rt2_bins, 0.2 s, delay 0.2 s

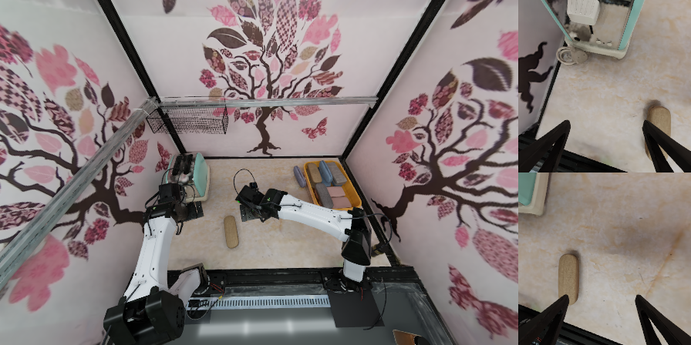R 253 77 160, 39 20 -90, 23 -97 -12, 91. L 247 373 160, 41 13 -90, 30 -95 0, 94. Camera -57 60 801, 64 -1 -77, -2 -100 -1

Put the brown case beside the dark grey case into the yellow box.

0 113 161 111 130 128 131 9 128 128 128 128 128 128 1
